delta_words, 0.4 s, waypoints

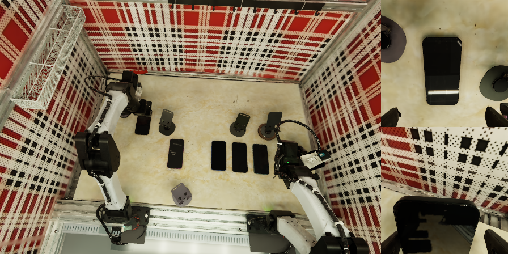R 495 770 200, 87 44 22, 27 -4 -96, 93. L -235 802 449, 2 98 18, 100 -1 -7, 94. Camera 915, 1 91 42, 100 -1 0

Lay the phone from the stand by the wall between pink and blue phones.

R left 4 down 5 away 7 tipaway 2 ccw 1 tipleft 2 open 1 L right 0
